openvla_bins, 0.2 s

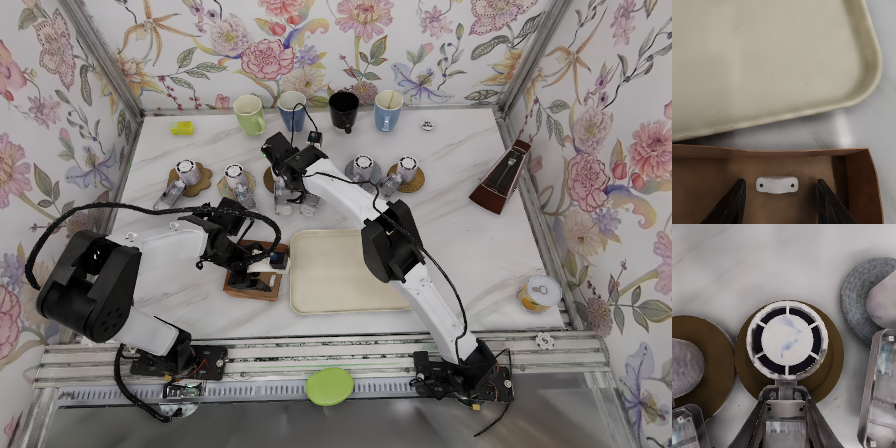R -58 -112 1007, 15 -6 99, 97 20 -13, 27. L -160 132 917, 55 50 67, -15 85 -51, 44. Camera 878, 0 -50 -87

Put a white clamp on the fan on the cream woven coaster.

128 128 128 128 128 128 0 128 129 128 128 128 128 120
